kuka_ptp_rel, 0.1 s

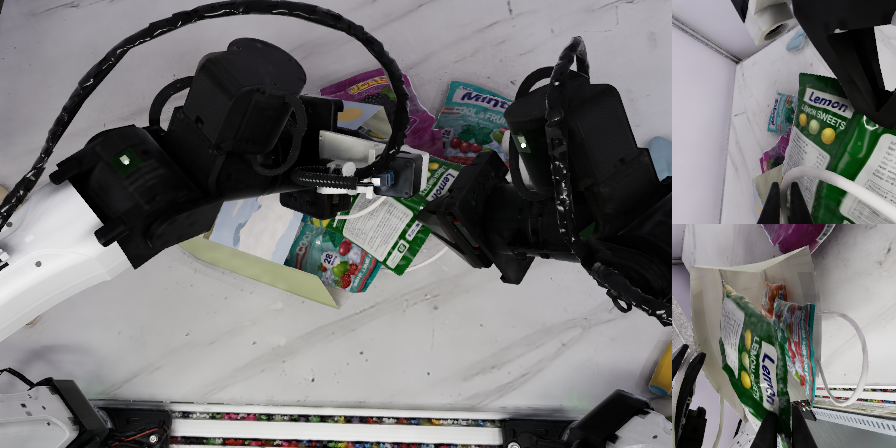R joints 37 66 72 -58 -14 76, 203 -88 256, 31 56 -77, -45 -63 -64, 11. L joints -47 81 75 -29 12 55, 264 -31 273, 38 -73 -57, -80 4 -59, 4. Camera -2 -4 788, 35 1 -94, 3 -100 0

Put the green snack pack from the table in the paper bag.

R: PTP_REL {A1 0.11, A2 0.64, A3 -0.57, A4 1.25, A5 -0.13, A6 0.04}
R: GRIP(7.6)
L: GRIP(1.4)
